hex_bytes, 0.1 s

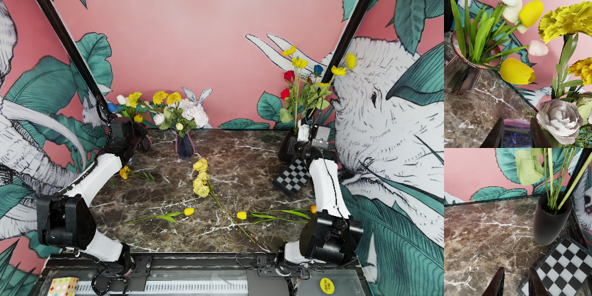R 310 618 536, -8 62 78, 98 17 -4, 25. L -347 607 607, -7 39 92, 68 -66 33, 28. Camera 882, 1 77 63, 100 -2 0

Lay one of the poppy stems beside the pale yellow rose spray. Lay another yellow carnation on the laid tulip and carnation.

8408498207E6836820BF480780F81E7D6813813B17
